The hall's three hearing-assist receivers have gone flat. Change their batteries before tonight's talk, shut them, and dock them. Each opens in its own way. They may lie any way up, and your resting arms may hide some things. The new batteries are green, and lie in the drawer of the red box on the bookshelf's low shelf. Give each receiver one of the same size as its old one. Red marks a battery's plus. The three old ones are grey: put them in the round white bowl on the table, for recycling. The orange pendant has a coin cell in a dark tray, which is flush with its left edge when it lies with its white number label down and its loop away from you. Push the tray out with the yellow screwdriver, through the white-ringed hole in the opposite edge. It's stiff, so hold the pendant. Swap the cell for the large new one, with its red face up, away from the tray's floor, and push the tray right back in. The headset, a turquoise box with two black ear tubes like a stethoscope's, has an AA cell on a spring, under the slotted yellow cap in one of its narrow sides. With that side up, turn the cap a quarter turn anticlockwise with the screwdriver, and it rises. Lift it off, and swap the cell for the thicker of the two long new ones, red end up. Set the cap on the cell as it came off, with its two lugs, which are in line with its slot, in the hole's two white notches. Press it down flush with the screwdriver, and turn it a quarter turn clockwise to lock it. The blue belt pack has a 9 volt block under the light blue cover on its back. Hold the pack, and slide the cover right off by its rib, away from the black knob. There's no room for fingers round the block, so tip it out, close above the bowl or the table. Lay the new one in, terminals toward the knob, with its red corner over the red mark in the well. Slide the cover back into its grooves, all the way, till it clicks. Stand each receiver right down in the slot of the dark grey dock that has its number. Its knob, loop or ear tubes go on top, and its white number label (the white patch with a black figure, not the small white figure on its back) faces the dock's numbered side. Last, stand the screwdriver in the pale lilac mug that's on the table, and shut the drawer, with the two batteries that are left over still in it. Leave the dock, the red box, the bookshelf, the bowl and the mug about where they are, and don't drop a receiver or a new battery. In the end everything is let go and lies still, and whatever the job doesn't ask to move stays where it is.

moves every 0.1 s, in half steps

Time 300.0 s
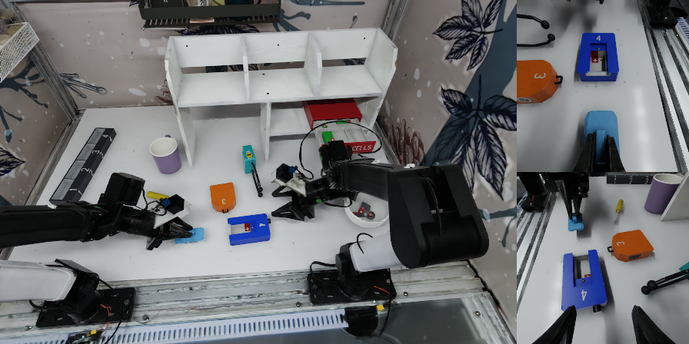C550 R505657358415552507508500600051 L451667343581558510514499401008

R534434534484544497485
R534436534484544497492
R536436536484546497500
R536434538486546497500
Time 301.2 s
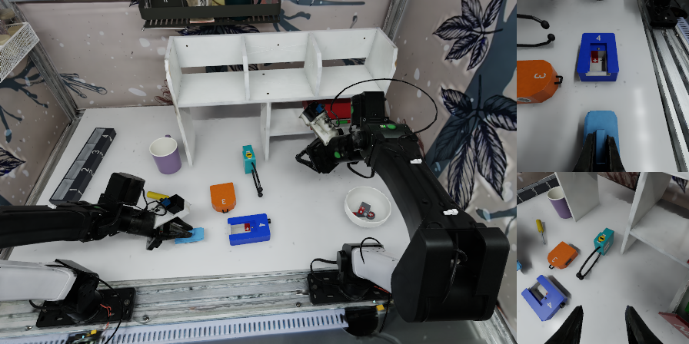C550 R524630377443564551570506571040 L451667343581558510514499401008

R551468555494554496500
R551478559494554496500
R551480563498554496500
R553478565500554496500
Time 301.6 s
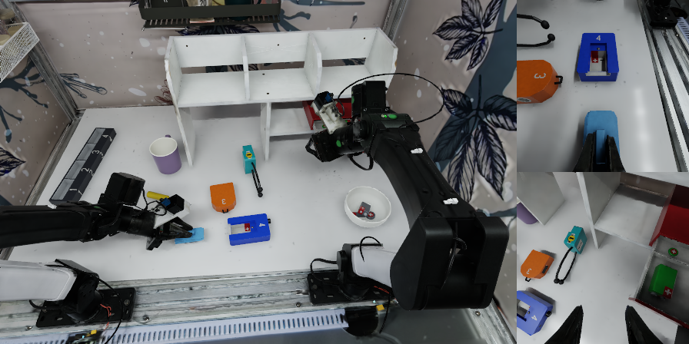C550 R532630384461571558586507550040 L451667343581558510514499401008

R554474571504556496500
R554468575508556494500
R554466577510556495500
R548468573510552495500
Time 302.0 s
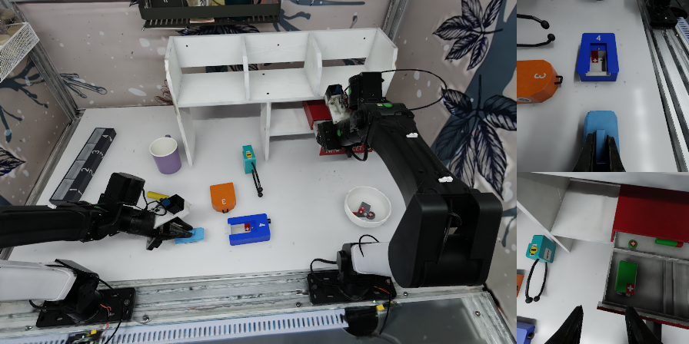C550 R541631392481576562597503526040 L451667343581558510514499401008

R540470568512546495500
R527470554512534497500
R514480541512520501500
R504484534512512501500
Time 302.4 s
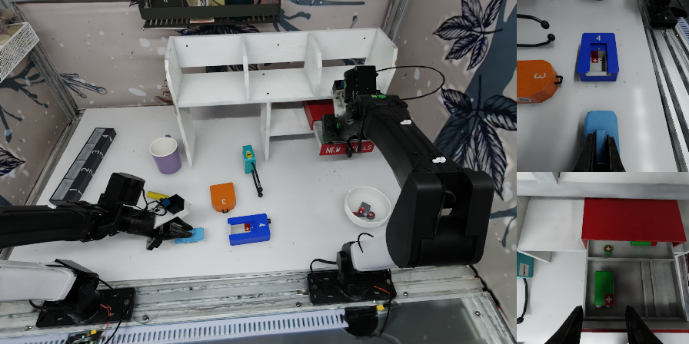C550 R546632397494578562599500511040 L451667343581558510514499401008

R498490530510506503500
R494486528512504503500
R493488526512502503500
R493488526512502503500
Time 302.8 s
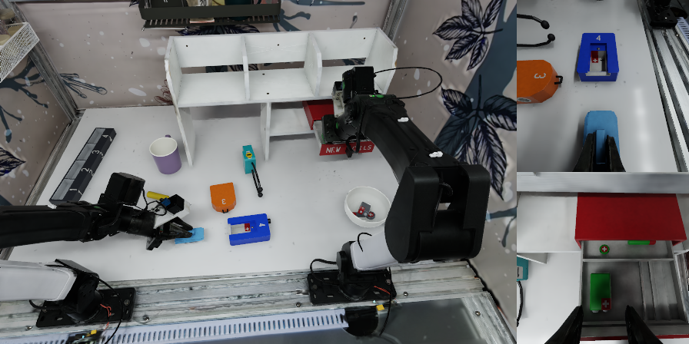C550 R547634398496579561600499508040 L451667343581558510514499401008

R491494524510500505500
R489500523508500504500
R489500521508500504500
R489498519508500504500
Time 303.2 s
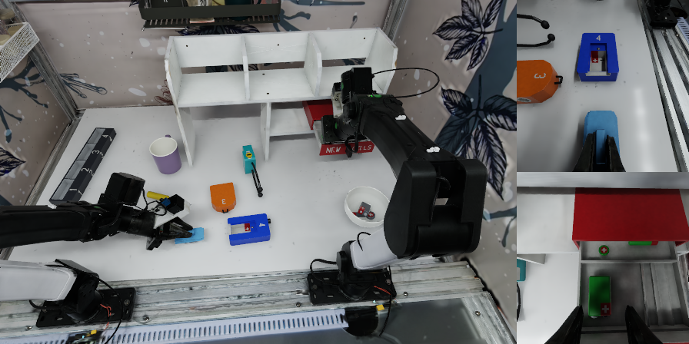C550 R547636399496580560600499508040 L451667343581558510514499401008

R489494517510500505500
R489490515510500505500
R489490515510500505500
R489490515510500505500
R489490515510500505500
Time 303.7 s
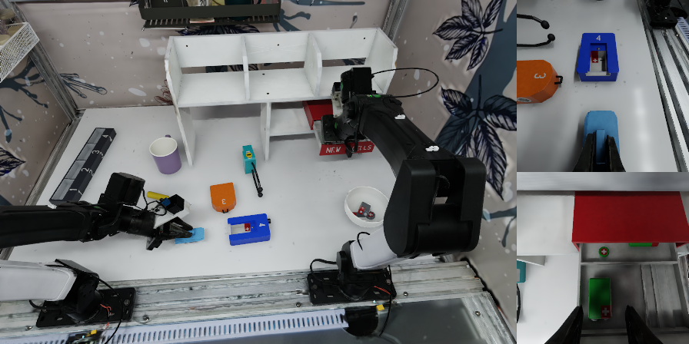C550 R547636400496579561600499508040 L451667343581558510514499401008

R491492514508500502500
R494494508506500502500
R496496504
hold
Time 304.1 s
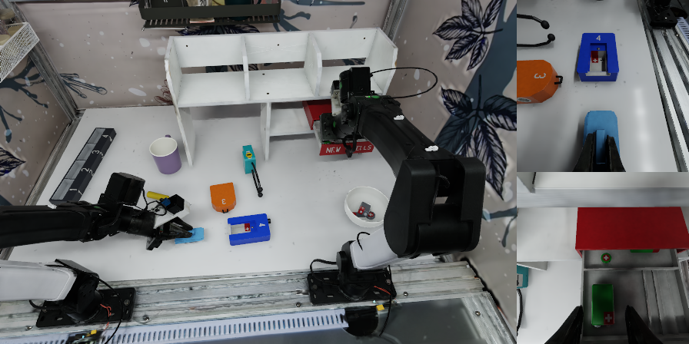C550 R546635402495577563600500508040 L451667343581558510514499401008

hold
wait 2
R502504500
R506510502498500500500
R506514502
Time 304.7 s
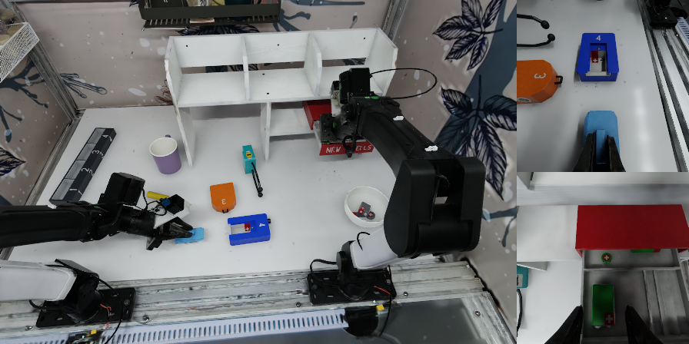C550 R546635402495577563600500508040 L451667343581558510514499401008

R506516504496500500500
R506520504494498500500
R506522506494498500500
R506520506494498500500
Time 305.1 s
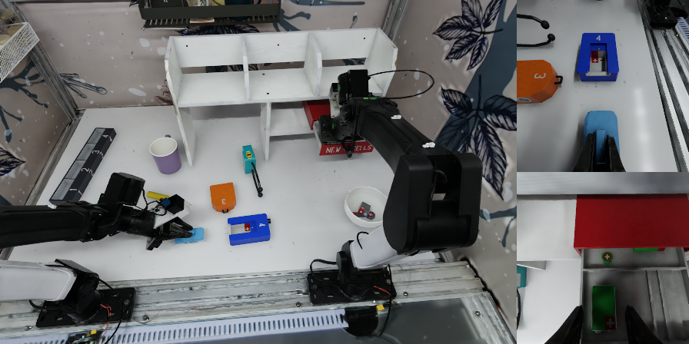C550 R545638402495578562600501508040 L451667343581558510514499401008

R506520506494498500500
R506520504494498500500
R508520504494498500500
R508514504
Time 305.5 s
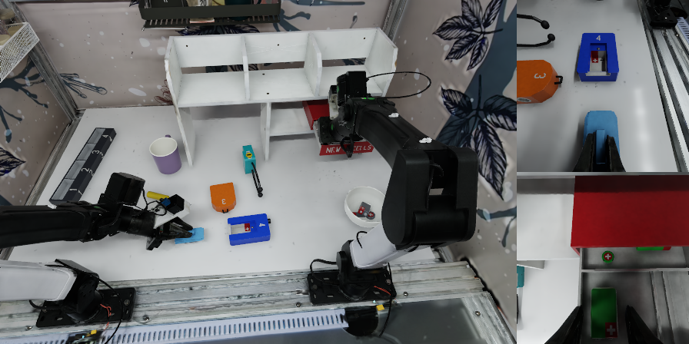C550 R545640403494580560600501508040 L451667343581558510514499401008

R506512502
R506508502
R506506500
R506506500
R506506500
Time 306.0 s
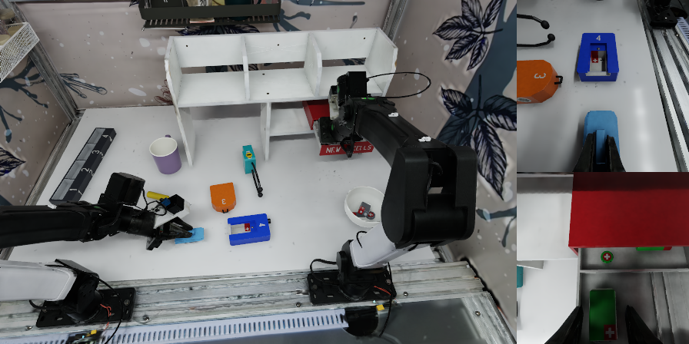C550 R546640403494580560600501508040 L451667343581558510514499401008

R504506500
R502506500
hold
hold
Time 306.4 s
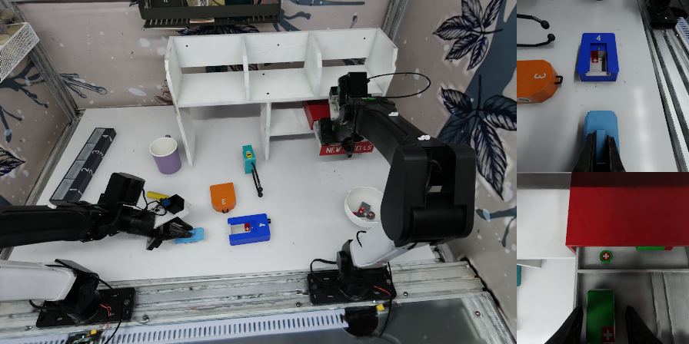C550 R546641403494580559600501509040 L451667343581558510514499401008

hold
hold
R500500500500500500460
R500500500500500500460
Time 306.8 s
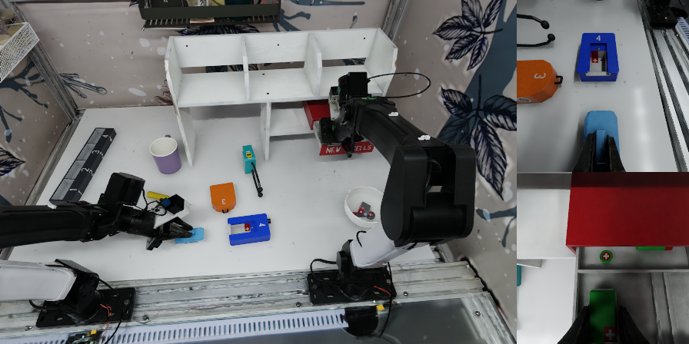C550 R546641403494580559600501509026 L451667343581558510514499401008

R500500500500500500475
R500500500500500500475
R500500500500500500475
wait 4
R500484500
R500466498504500500490
R500450498
R500434496508500500490
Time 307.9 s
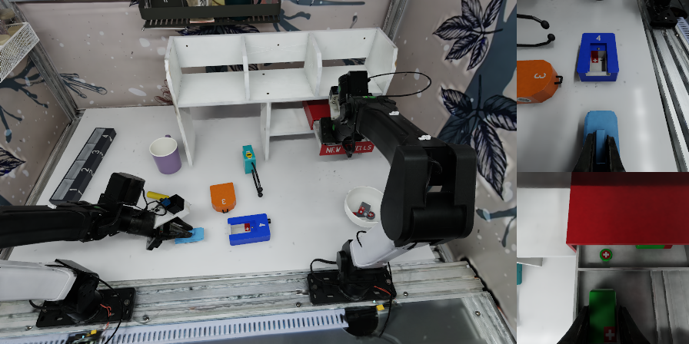C550 R546640403494581558600501509026 L451667343581558510514499401008

R493416490514500501490
R483408479518498501490
R479422475514494501490
R477440479510492501490
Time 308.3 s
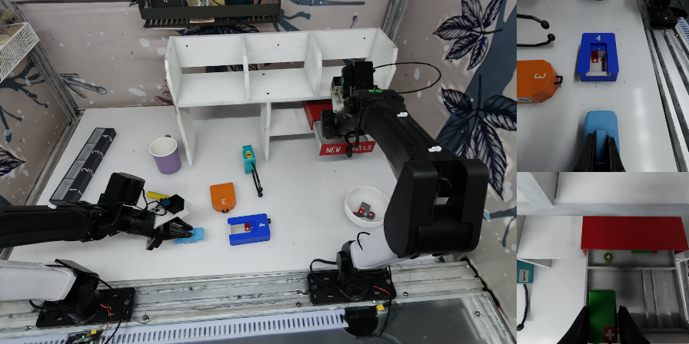C550 R545631400493578562599501511026 L451667343581558510514499401008

R467460474504478500490
R452472463502462500490
R438468455502450502490
R431464448504444502490
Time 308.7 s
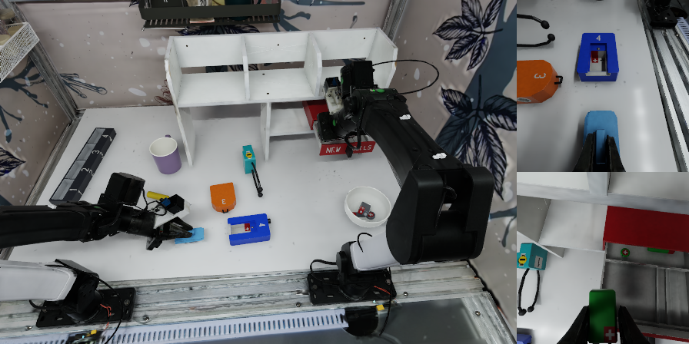C550 R540630396483579559597501526026 L451667343581558510514499401008

R429468444502442502490
R429472444502440502490
R429472444500438502490
R429470442502438502490
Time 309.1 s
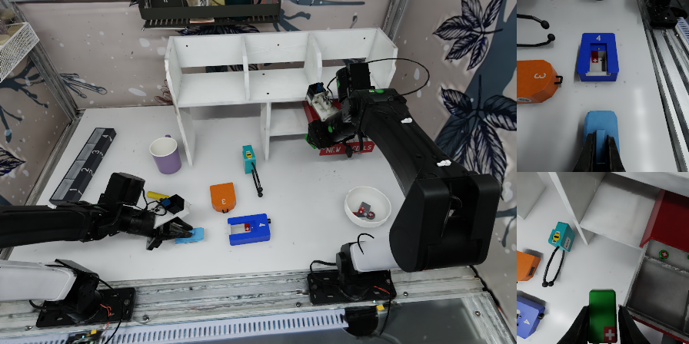C550 R530630389468580550586502551026 L451667343581558510514499401008

R427470440502438502490
R425474438502438504490
R425488436504440504490
R425502434504444504490
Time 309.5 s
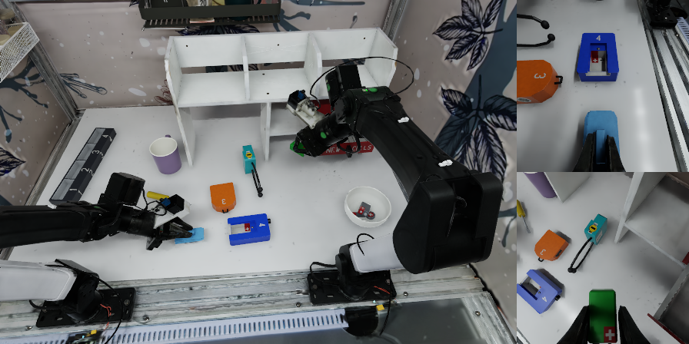C550 R520630382455581538568503573026 L451667343581558510514499401008

R441504445504456504490
R443518443502460504490
R443526445504462504490
R441530445504462504490
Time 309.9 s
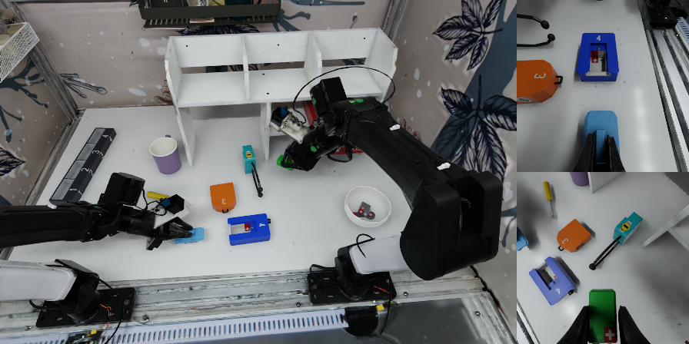C550 R512636373449581527552504586026 L451667343581558510514499401008

R439528447506460504490
R436526452508460506490
R438524455508462506490
R436528452508462506490
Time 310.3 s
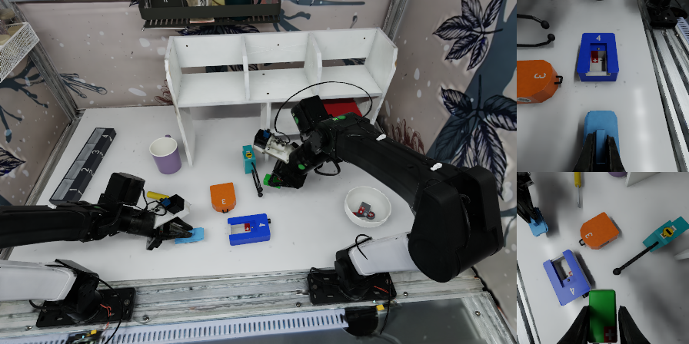C550 R503644365445582517534504594026 L451667343581558510514499401008

R436530452506462508490
R438530455506462508490
R438534455504462506490
R434536454504462506490
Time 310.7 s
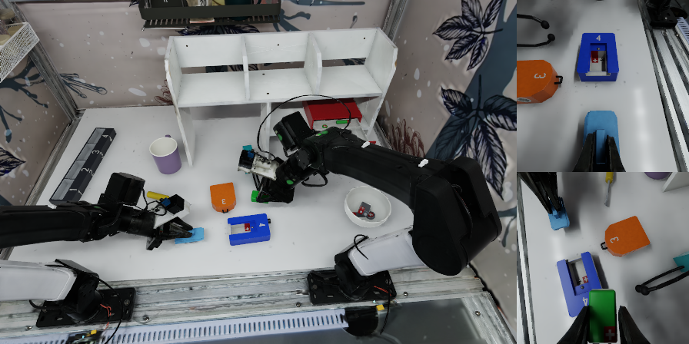C550 R495651358443582507516503599026 L451667343581558510514499401008

R436534454504462506490
R442532457502466508490
R448528463504470508490
R454522467504472508490
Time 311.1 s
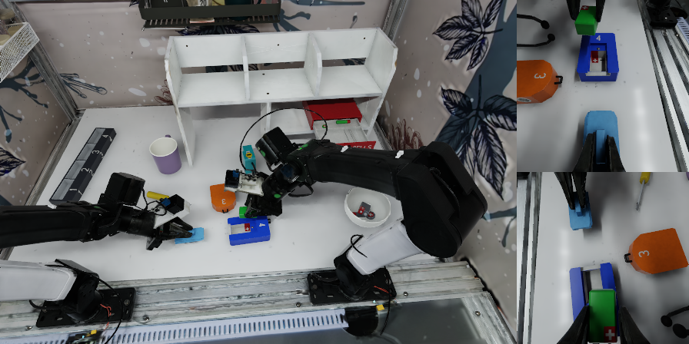C550 R487658352442582498499502600026 L451667343581558510514499401008

R465512476502480508490
R471510480502484506490
R477510481500486506490
R479514479500486506490
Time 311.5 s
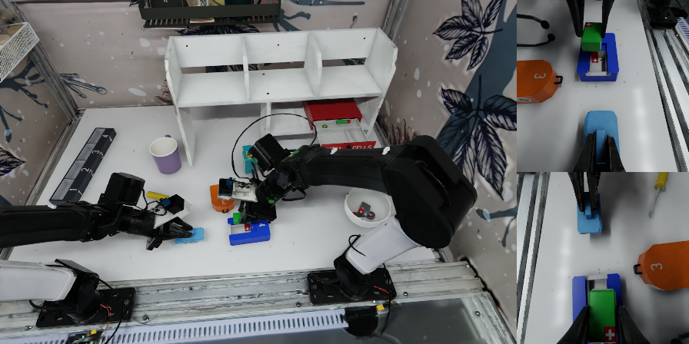C550 R484662350442581495492501600026 L451667343581558510514499401008

R483514481498488504490
R485506483498492504490
R487504485498494504490
R491506487498494504490
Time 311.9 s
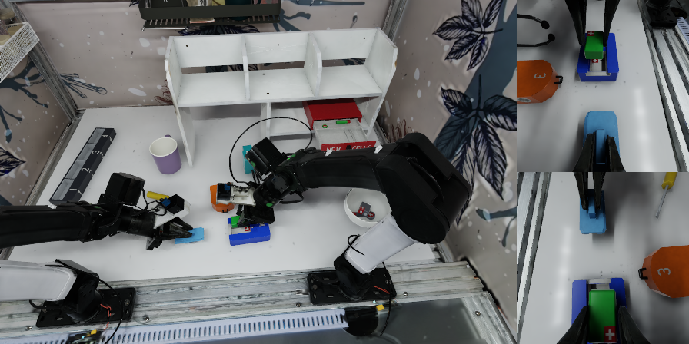C550 R483664349442581494490500599026 L451667343581558510513499401008

R493512488496496504490
R493514488496496504490
R493508488496496504490
R493500490498496504490
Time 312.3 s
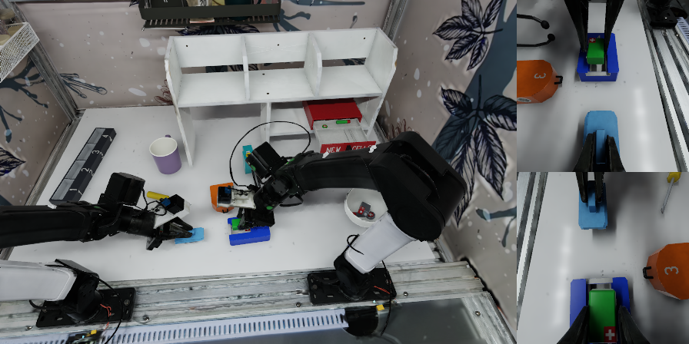C550 R483667349442581494490500599026 L451667343581558510513499401008

R493494490498496504490
R493494488496496504490
R495496488496496504490
R495496486496496504490
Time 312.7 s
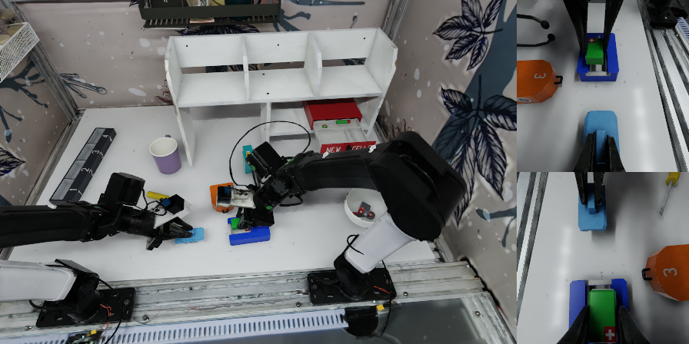C550 R482666349441581494490500599026 L451667343581558510513499401008

R495496488
R497496490
R498496496
hold
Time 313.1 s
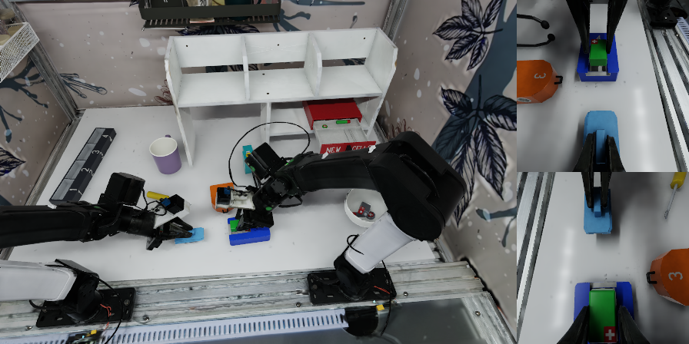C550 R482666348440580492488501599026 L451667343581558510513499401008

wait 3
R504500504
R506502506500504498490
R506506506
R506510506
R506512506
R504514506
